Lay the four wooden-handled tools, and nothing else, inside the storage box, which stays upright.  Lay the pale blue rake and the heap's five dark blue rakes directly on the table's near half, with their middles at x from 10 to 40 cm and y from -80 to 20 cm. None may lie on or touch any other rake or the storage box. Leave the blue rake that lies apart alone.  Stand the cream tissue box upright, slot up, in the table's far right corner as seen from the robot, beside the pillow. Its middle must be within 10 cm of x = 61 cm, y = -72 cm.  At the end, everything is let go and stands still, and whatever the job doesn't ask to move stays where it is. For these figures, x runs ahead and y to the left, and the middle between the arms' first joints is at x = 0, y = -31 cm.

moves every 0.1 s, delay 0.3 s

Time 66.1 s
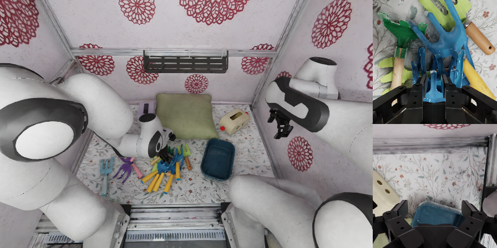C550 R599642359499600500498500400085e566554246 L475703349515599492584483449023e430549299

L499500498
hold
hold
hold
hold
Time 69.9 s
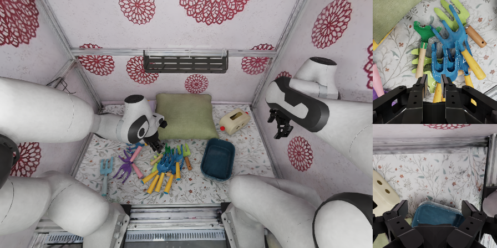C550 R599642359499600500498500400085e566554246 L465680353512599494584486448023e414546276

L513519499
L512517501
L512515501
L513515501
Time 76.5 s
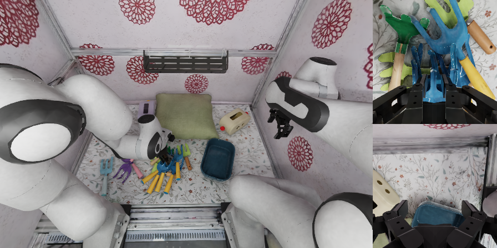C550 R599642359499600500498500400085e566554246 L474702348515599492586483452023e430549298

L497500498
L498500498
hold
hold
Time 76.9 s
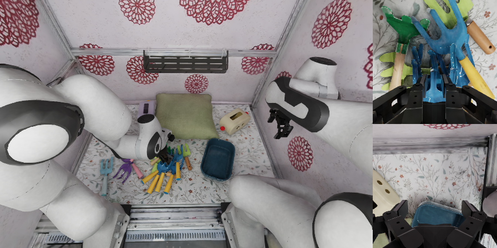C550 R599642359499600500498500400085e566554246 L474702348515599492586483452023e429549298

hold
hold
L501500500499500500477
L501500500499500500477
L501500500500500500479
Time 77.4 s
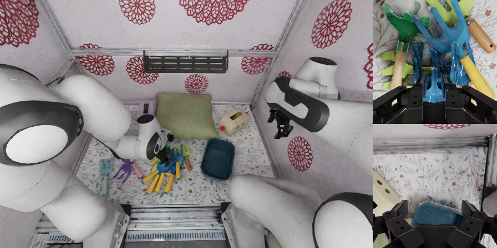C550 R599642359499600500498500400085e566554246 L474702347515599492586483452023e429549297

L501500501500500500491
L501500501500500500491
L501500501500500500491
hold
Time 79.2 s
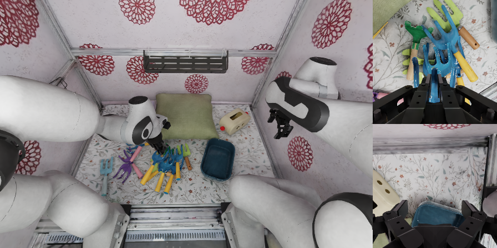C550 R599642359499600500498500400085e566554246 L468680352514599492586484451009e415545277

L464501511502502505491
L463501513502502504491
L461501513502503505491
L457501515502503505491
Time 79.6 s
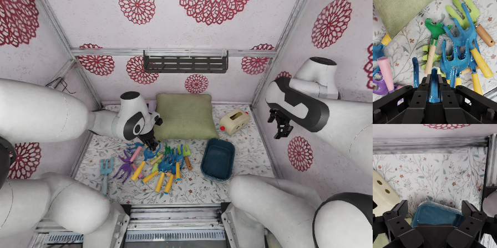C550 R599642359499600500498500400085e566554246 L457678356509599493587489451009e414546273

L464500512501503504491
L463500513501503504491
L462500515501503505491
L459500518500503505491
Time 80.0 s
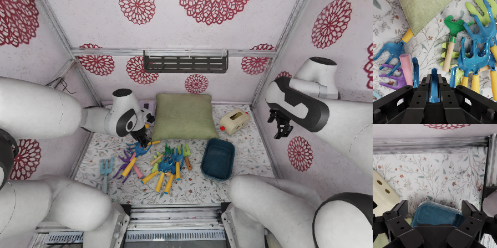C550 R599642359499600500498500400085e566554246 L446678360505600495586493450009e413546273

L467500516500503504491
L466501518499503504491
L464502520499504505491
L459504522498504505491
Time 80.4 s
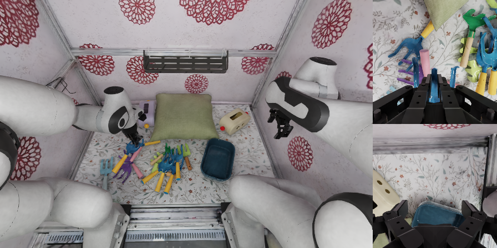C550 R599642359499600500498500400085e566554246 L434678364501600496586497449009e413546273

L467506520497503504491
L465508521496503504491
L464509522496503505491
L459509525495504506491
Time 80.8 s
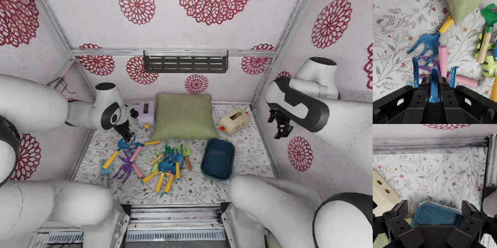C550 R599642359499600500498500400085e566554246 L423676368497600496585501448009e413546274

L467509522496503505491
L465510523495503504491
L464512523495503504491
L459513525495504505491
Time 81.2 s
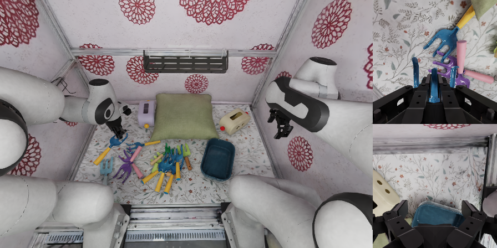C550 R599642359499600500498500400085e566554246 L411676372493600494585503447009e413545279

L466513522496504505491
L467520522495503504491
L468527522495503504491
L465533523495504505491
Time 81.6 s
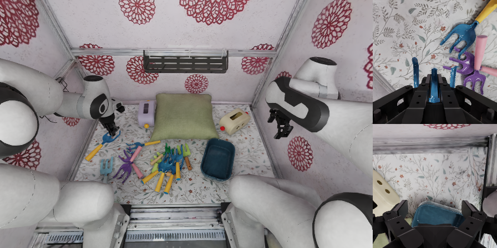C550 R599642359499600500498500400085e566554246 L400677377490599491584504446009e412546286

L472530520496504504491
L481539518498503503491
L490547516499503502491
L494554513500503502491
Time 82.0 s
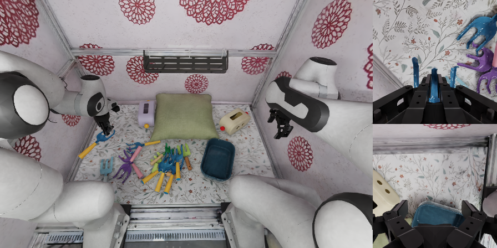C550 R599642359499600500498500400085e566554246 L390681381486598487584505445009e411547295

L496548511500503501491
L497546510
L498540510
L499536510
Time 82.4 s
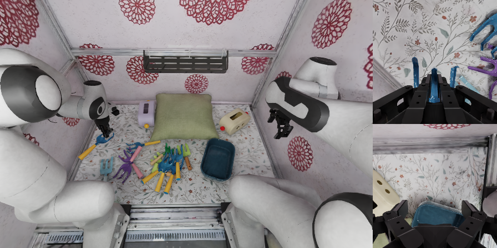C550 R599642359499600500498500400085e566554246 L387691382485598486583504444009e410550306

L499532510
L499529509
L499523509
L500521509
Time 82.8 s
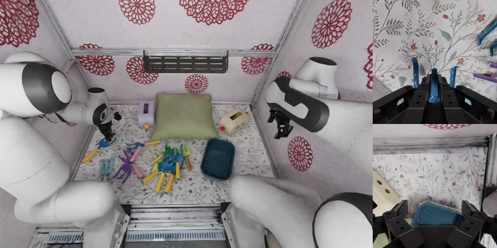C550 R599642359499600500498500400085e566554246 L386701383486598485582504443009e409553314

L500520509
L500520508
L500521508
L500521508
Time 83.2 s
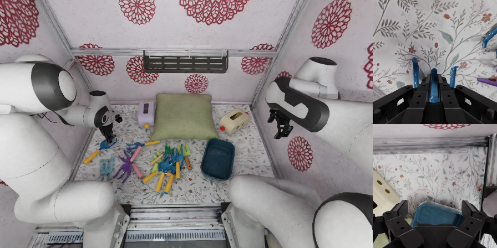C550 R599642359499600500498500400085e566554246 L386705383486598485582503443009e409555318

L500519508
L501516508
L501513508
L501512507
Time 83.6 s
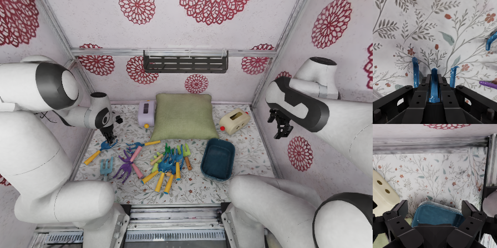C550 R599642359499600500498500400085e566554246 L386707383486598485582503443009e409556320

L501511507
L501511507
L501510506
L501508504500500501514
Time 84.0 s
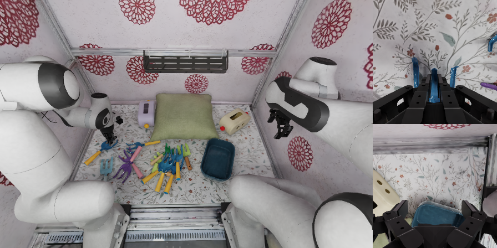C550 R599642359499600500498500400085e566554246 L386708383485598485582504443009e409557322

L502505503500500501513
L502501502500500501513
L502499501
L501498500
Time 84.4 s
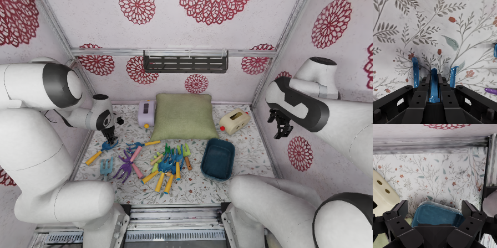C550 R599642359499600500498500400085e566554246 L386711385484598486582505443014e409558324

L500497499
L499498498
L499498498
L500498498
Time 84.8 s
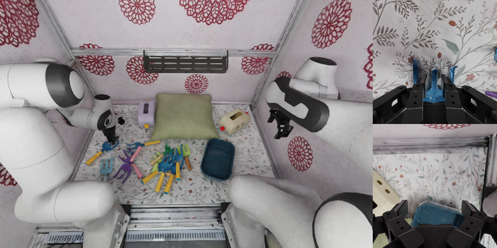C550 R599642359499600500498500400085e566554246 L386712385484598486582506443023e409559325

L501498498
L501498498
L501498498
L501498498
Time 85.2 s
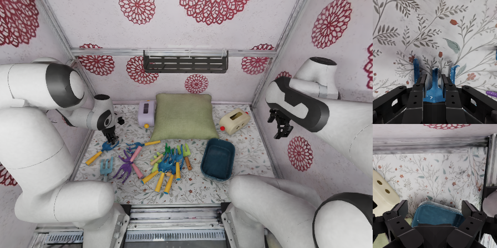C550 R599642359499600500498500400085e566554246 L386711385483598486582506443023e409559325

L501498498
L501498498
L501498498
L500498498
L500498498
L500499498
L500499498
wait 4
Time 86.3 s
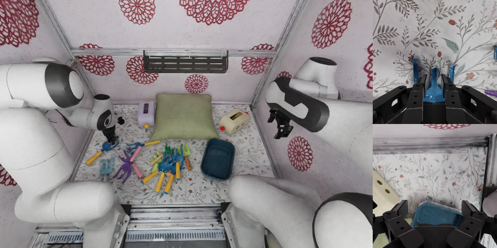C550 R599642359499600500498500400085e566554246 L386711385483598486582506443023e409558324

hold
R487505501500496499460 L501490501
R475510501500493499460 L503480503
R462515500500490500460 L504471504
R453517500500488500460 L506465505
R449517500500488501475 L507464505
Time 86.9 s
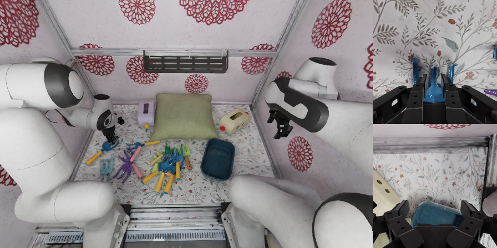C550 R599643359500600500500500400075e566554246 L386710385483598486582506443023e409558323

R449517500501488501487 L507463503
R449517499501488501500 L507463502
R449517499501488501500 L507463501
R462511499500492502500 L507474500
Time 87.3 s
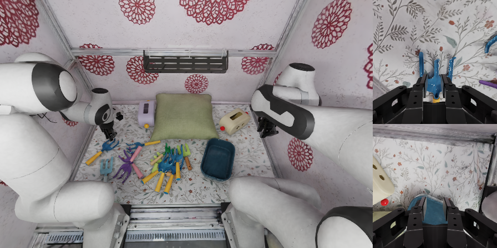C550 R587648359501600499512499401028e567555244 L386701386482597486582507444023e410554317

R462511498500492502500 L507480500500501497500
R460512498500492502500 L508486500499502497500
R453514497500490501500 L508488499499502496500
R462511497500492501500 L508492500499502496500
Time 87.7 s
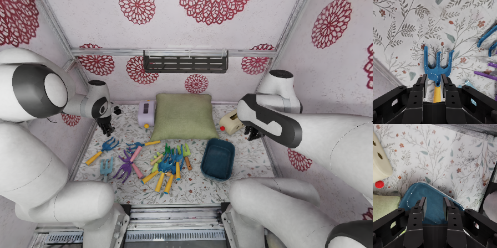C550 R574653358501600500524499403028e569555243 L386690387481597486583508444023e410550309

R460512496500492501500 L508495501499502496500
R459514496500492501500 L508498501499502496500
R453516495499491501500 L508500501499502496500
R462513496499494501500 L508501501499501496500
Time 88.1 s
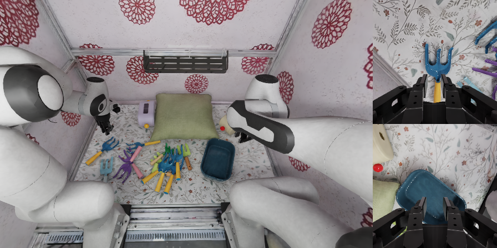C550 R564657357501600500534500406028e572555244 L386687386481597486583508444023e410549306

R460514495498494501500 L508501501499501497500
R458516496498493501500 L506500501
R452519495498491501500 L503500502
R460516496497493500500 L501500502
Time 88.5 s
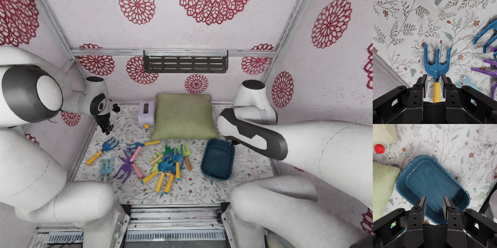C550 R553660356501600502543501410028e574555244 L387686386482597486582507444023e410549305

R459518494497493500500 L499500502
R456518493497493500500 L498499502
R451520492497492500500 L498499502
R460517493496494500500 L498500502
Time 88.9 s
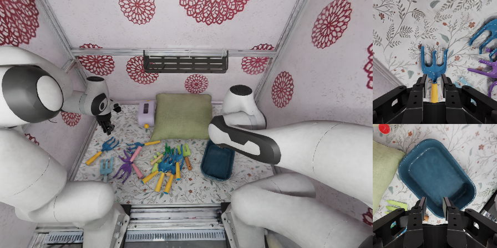C550 R543664354500600503551502414028e576554247 L388686386483598486582506443023e411549305

R459518491496494500500 L498500501
R456518491496493500500
R450519489497492500500
R458516491497494500500
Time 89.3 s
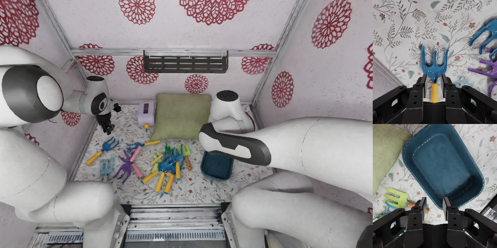C550 R533668352500600503559502419028e576552253 L388686386483598486582506443023e411549305

R456517490496493500500
R453518490496492500500
R448520488496491500500
R456517490496493500500
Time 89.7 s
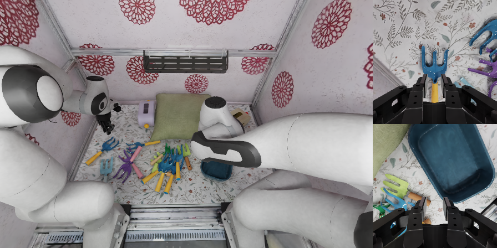C550 R523672348500600503566503425028e575549258 L388686386483598486582506443023e411549305

R454519488496493500500
R453520487496492500500
R447522484496491500500
R456519486495493500500
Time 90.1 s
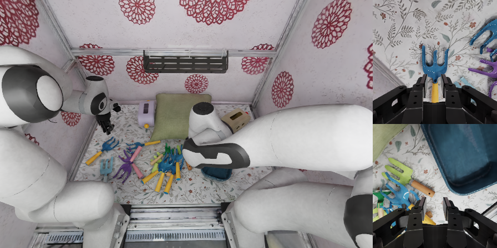C550 R513676345500600504573503432028e572547265 L388686386483598486582506443023e411549305

R454520485495493499500
R453522484495492500500
R448524482496490500500
R457521484496493500500
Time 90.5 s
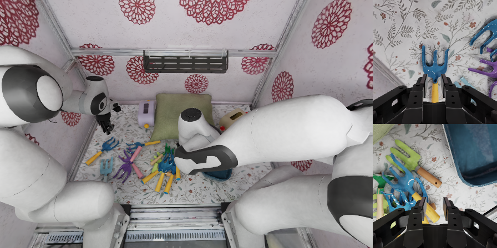C550 R504680342500600504580502439028e567546272 L388686386483598486582506443023e411549305

R456523483496492499500
R455524483497491499500
R451525481497489499500
R459522484497492499500
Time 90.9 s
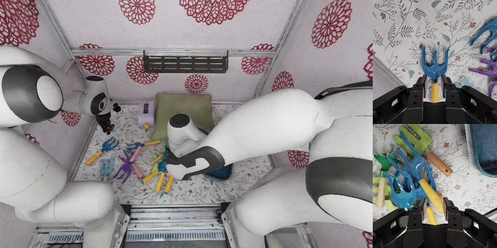C550 R493684338499600503585502447028e561545280 L388686386483598486582506443023e411549305

R461522483497493498500
R464521486497493498500
R465520486498493499500
R467519486497494499500
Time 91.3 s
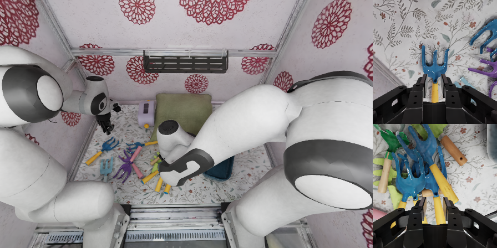C550 R484688334499600502590502456028e554546286 L388686386483598486582506443023e411549305

R471517487497495499500
R476515489498497499500
R479513491498498499500
R480512491498498499500
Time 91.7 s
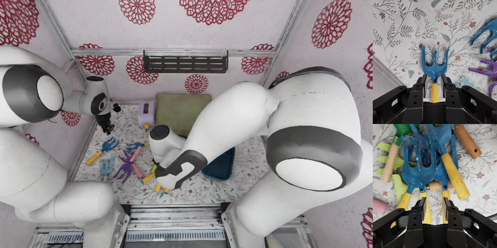C550 R477692331499600502593501463028e549547292 L388686386483598485582505443023e411549305

R481512491
R480512491498498499500
R480513490498498499500
R481513491
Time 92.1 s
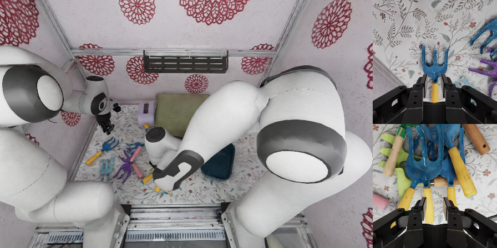C550 R474693329500600501594501467028e547548295 L388686386483598486582506443023e411549305

R484512492
R486510494
R488509495
R489508495
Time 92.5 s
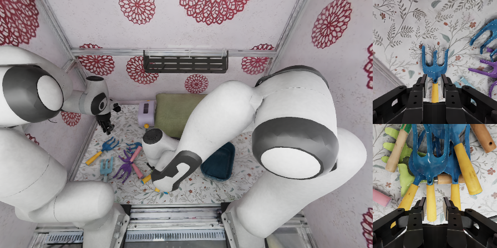C550 R472694328500600501595501469028e545549296 L388686386483598486582506443023e411549305

R489508495
R491508495
R493507496
R497505499
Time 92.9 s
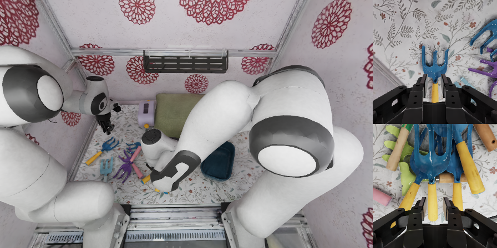C550 R471695328500600501595501469028e544549297 L388686386483598486582506443023e411549305

hold
R501499502
R502497502
R502497501
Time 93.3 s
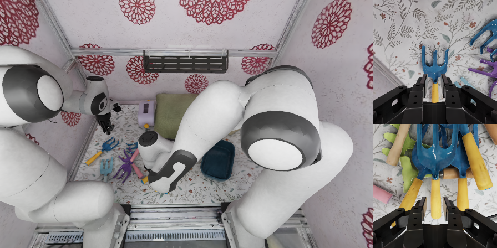C550 R468697326500600499595499469028e542550300 L388686386483598486582506443023e411549305

R503497501
R503497500
R502497500
R502497500
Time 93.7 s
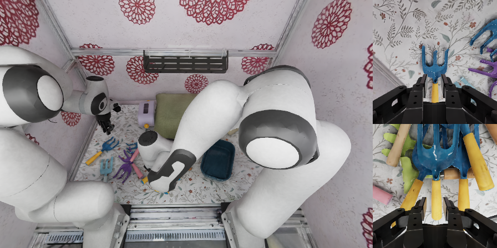C550 R468697327500600499595499468028e541551300 L388686386483598486582506443023e411549305

R502497500
R503497500
R503497500
R503498500
R503499499
R503500499
R502501499
hold
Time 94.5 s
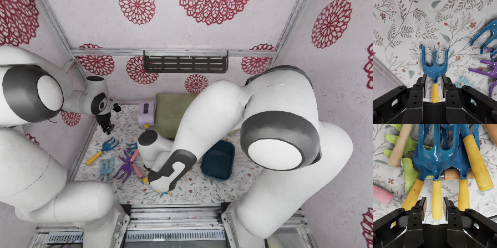C550 R468697327500600500595500469028e542550300 L388686386483598486582506443023e411549305

hold
hold
hold
R499510500500499500500
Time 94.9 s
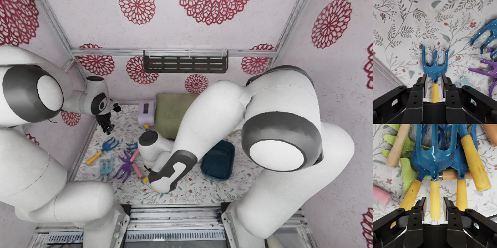C550 R469697327501600500595499469028e542550299 L388686386483598486582506443023e411549305

R498520500
R498526500
R495531498
R494531498
R493529498498499502500
R492525499
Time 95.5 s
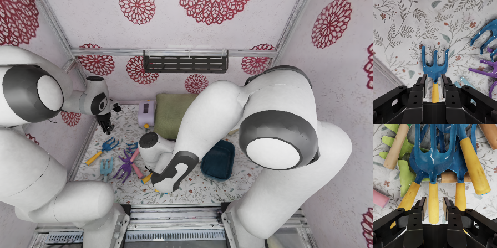C550 R470699327502600502595499470028e541551301 L388686386483598486582506443023e411549305

R491523499
R490518499
R491514499
R490511500
